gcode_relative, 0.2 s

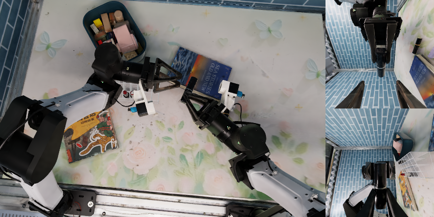R 320 -47 185, 61 79 1, 0 1 -100, 19. L 365 -13 187, -10 -100 0, 1 0 -100, 57. Camera 152 5 750, 23 2 -97, 9 -100 0

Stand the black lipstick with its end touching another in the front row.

T1 G91 G1 X0.0 Y0.0 Z0.0 A0.0 B0.0 C0.0 S13.1
T2 G91 G1 X-3.6 Y-10.3 Z-0.9 A0.0 B0.0 C0.0 S52.9
